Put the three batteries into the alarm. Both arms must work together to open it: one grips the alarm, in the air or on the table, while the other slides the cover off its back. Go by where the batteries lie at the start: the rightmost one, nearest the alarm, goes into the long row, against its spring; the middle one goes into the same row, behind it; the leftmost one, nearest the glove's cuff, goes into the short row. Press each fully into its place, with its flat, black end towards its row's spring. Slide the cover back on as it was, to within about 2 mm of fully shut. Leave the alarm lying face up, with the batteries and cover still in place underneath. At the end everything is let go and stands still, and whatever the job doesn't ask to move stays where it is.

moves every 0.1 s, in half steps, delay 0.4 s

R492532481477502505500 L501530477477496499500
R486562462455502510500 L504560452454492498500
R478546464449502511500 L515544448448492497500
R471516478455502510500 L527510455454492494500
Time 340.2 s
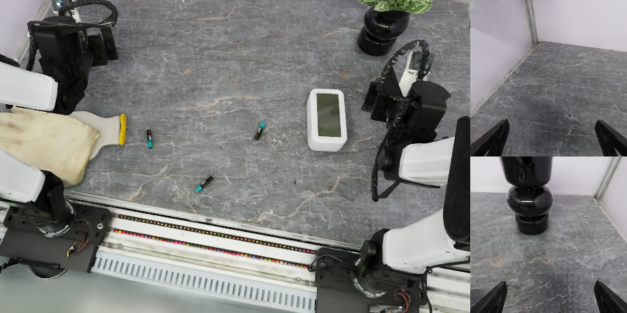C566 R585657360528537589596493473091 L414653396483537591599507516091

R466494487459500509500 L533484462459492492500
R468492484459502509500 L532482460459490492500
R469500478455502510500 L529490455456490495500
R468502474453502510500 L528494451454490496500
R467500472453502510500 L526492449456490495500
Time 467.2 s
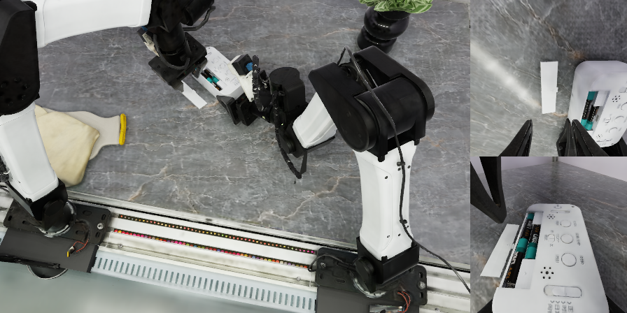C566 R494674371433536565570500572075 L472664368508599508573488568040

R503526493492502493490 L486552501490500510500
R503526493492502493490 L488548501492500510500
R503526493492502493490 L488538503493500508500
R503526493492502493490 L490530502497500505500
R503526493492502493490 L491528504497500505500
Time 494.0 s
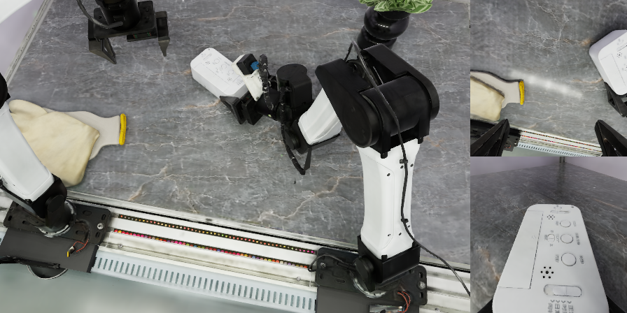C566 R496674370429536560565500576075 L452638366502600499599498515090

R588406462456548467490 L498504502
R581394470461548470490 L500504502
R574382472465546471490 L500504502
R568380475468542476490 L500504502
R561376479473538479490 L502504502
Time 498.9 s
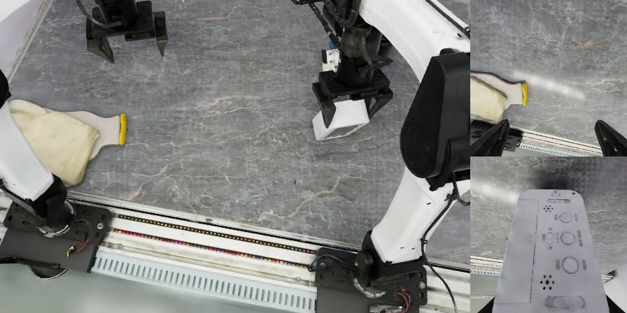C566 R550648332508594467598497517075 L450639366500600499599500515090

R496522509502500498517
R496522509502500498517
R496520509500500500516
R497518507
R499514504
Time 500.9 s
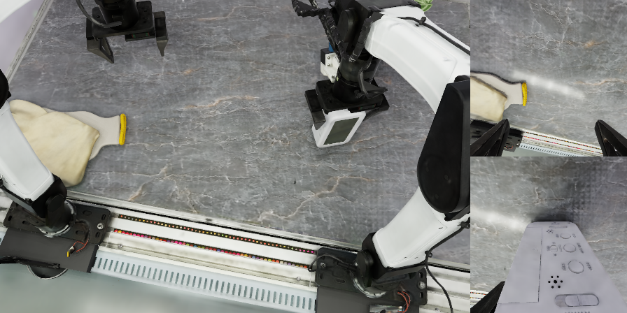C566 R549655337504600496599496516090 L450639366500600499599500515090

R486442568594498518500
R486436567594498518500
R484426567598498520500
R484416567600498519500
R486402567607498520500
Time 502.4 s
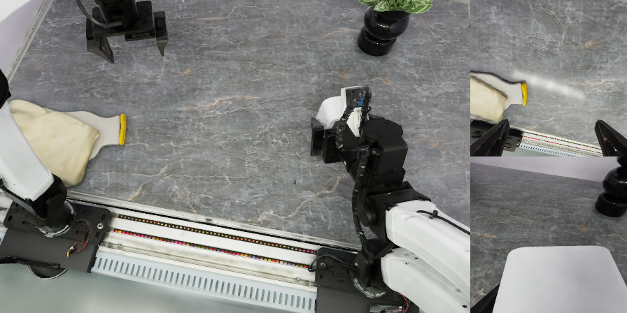C566 R548660341488544589599499514090 L450639366500600499599500515090

R496446517524500505500
R497450515521500504500
R498464511515500503500
R500476508511500502500
R499488506
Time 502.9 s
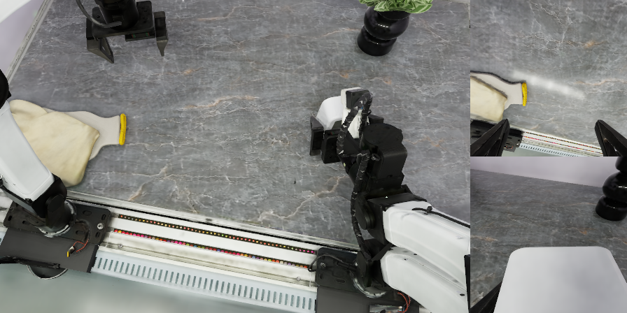C566 R548658342487539591599500515090 L450639366500600499599500515090

R499496504
hold
hold
hold
hold
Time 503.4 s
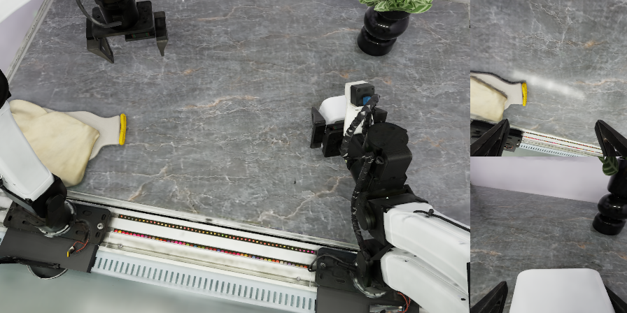C566 R547651344486529595599500515090 L450639366500600499599500515090

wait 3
R505500497
R508500492
R512502487
R508504482
R504514483496498499460
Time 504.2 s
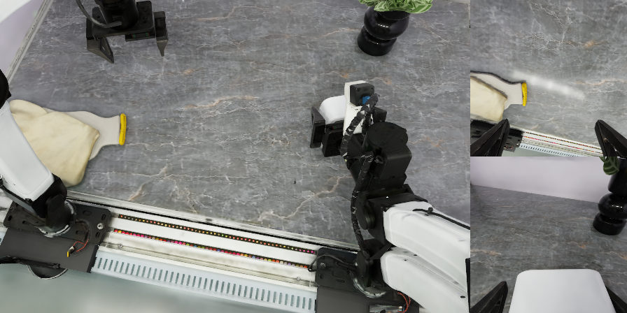C566 R547652344486529594599500515090 L450639366500600499599500515090

R501524484491498498460
R501530484489498496460
R501530484489498496460
R501532485489498496460
R501532485491498496490
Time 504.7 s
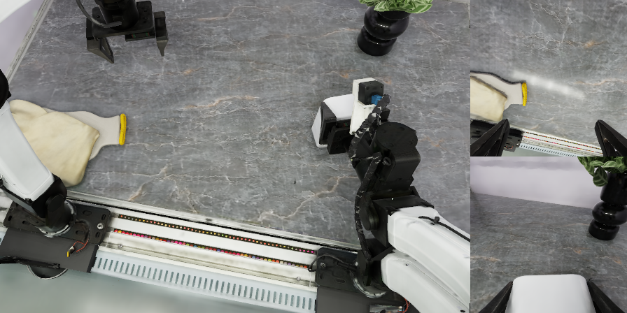C566 R549648344486525596599501514074 L450639366500600499599500515090

R501530485491500496490
R499530488491500496490
R499530488489500496490
R505552474470500494490
R508570461453502492490
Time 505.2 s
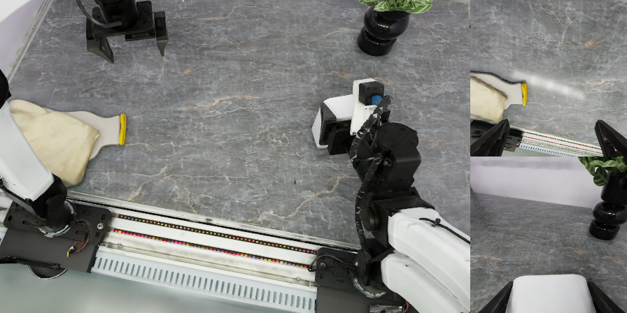C566 R549648343486525596599501514075 L450639366500600499599500515090

R506560464441502490490
R503544475434502490490
R500542482422500488490
R499542484415500488490
R499540486411502487490
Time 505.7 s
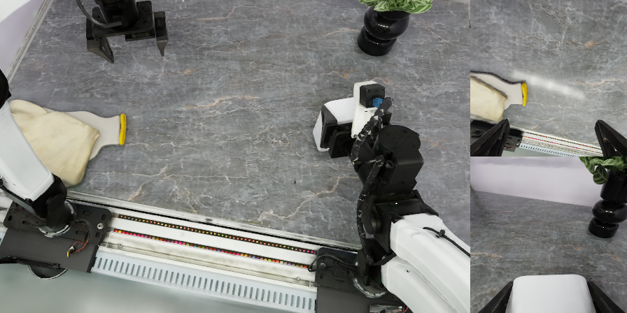C566 R549648342486528595599501515075 L450639366500600499599500515090

R499534484411502487490
R498526482413502486490
R498518482415502486490
R497504495424502488490
R495488513436504487490
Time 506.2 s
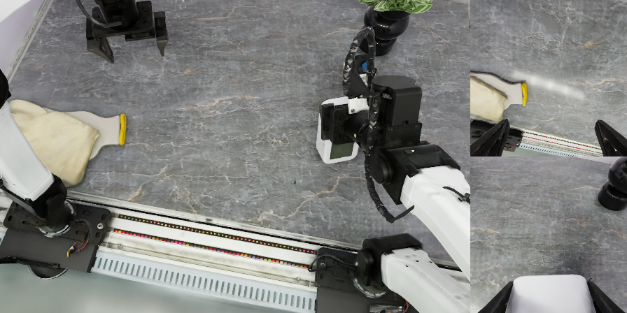C566 R548651343488567573599501516075 L450639366500600499599500515090

R496492519440504488490
R497506515440504488490
R498528511438504487490
R500540508438504487490
R499544515448504489490
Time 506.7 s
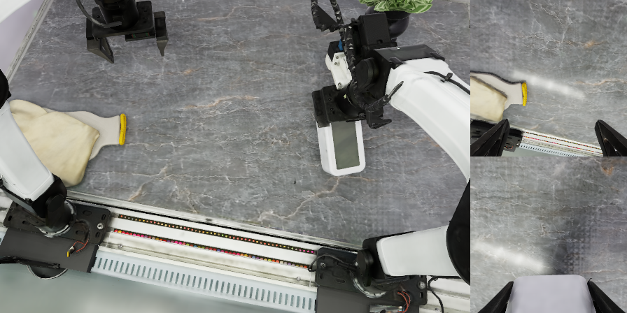C566 R548657343494597525599502516075 L450639366500600499599500515090

R498544521459504490490
R499538515469502490490
R499536513476502493490
R501526504482502494490
R501518504486502493490
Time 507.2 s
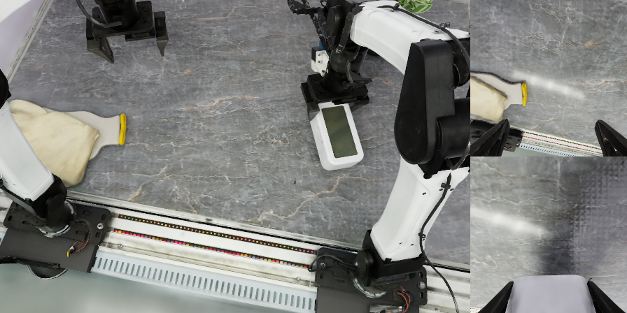C566 R547668347500599485599502515075 L450639366500600499599500515090

R501504504493502495490
R501500506497502495490
R501500506499502496517
R501500506499502496517
R501500506499502496516
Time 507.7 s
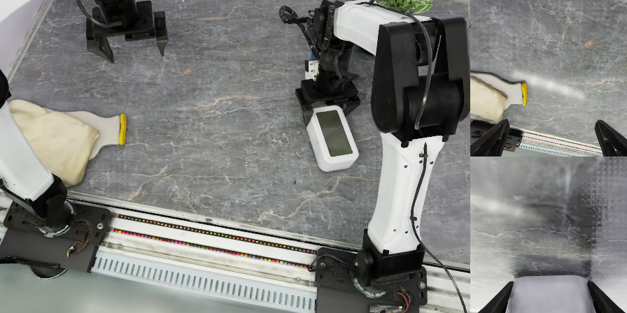C566 R547676348502596471599502515075 L450639366500600499599500515090

R501502506
R500500508
R500498508
R499496506
hold
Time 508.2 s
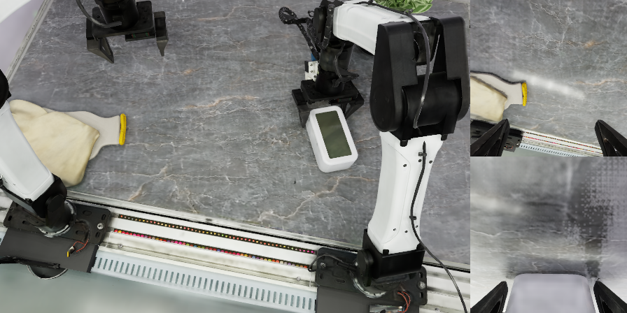C566 R547676348503595469599502515090 L450639366500600499599500515090

hold
hold
R499484504506500501500
R499468506513500501500
R500436502521500504500
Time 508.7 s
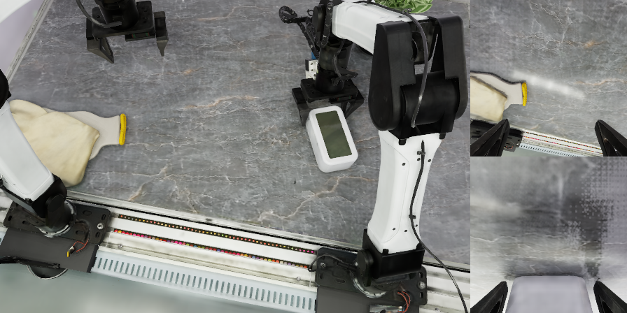C566 R547676349504595470599501514090 L450639366500600499599500515090

R500404498529500504500
R500374500540500506500
R499362504544500507500
R500382502538500506500
R500404500532500505500
R500444500519500504500
R500470502511500502500
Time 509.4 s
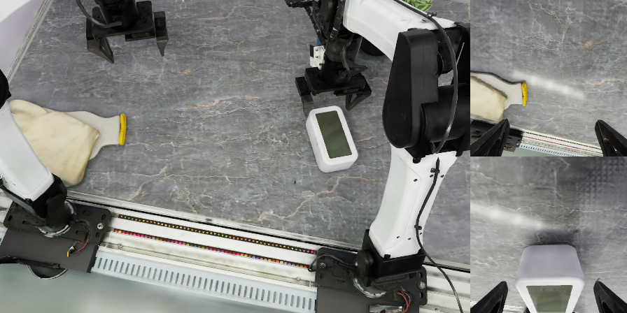C566 R547663349502599483599500514090 L450639366500600499599500515090

R499482504509500502500
R499484506509500502500
R498484509509500502500
R498484509509500502500
R498484509509500502500
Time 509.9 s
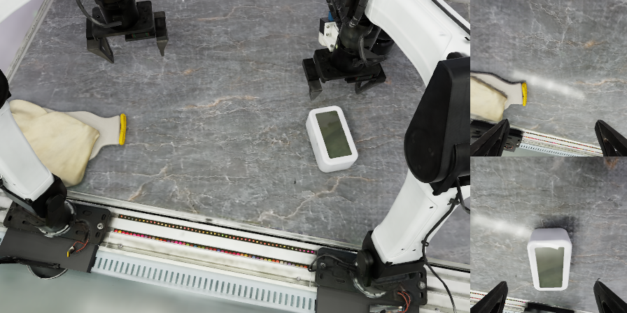C566 R547649349500600496599500514090 L450639366500600499599500515090

R500486508509500502500
R500488508509500502500
R500494508
R499500506
R498504502
R500504500
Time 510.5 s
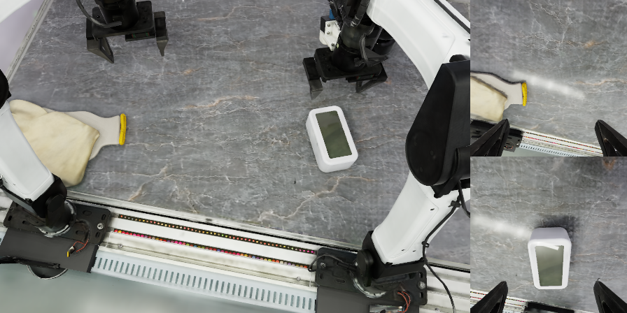C566 R547648349500600498599500514090 L450639366500600499599500515090

R500504500
R502504498
R500504498
R499504496
R499504496
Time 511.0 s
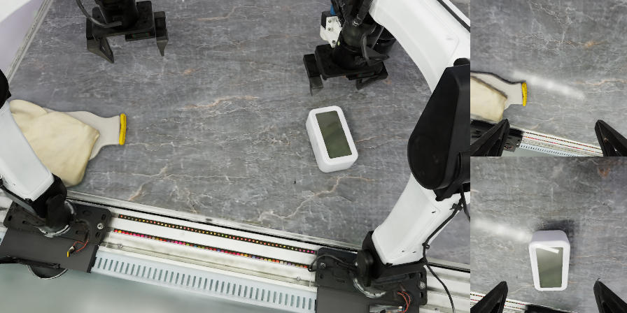C566 R547647350500600501599500514090 L450639366500600499599500515090

R502504498
R502504498
R502504498
R500504498
R500504498
R500504498
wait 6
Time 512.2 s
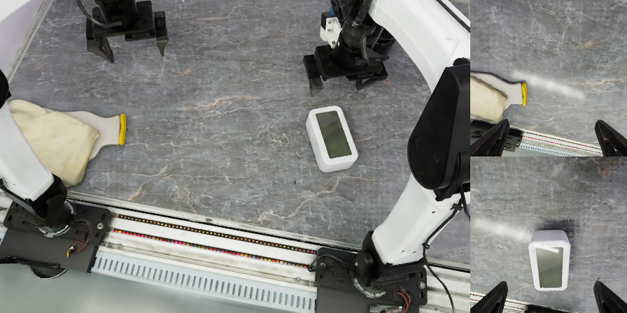C566 R547647350500600501599500514090 L450639366500600499599500515090

done
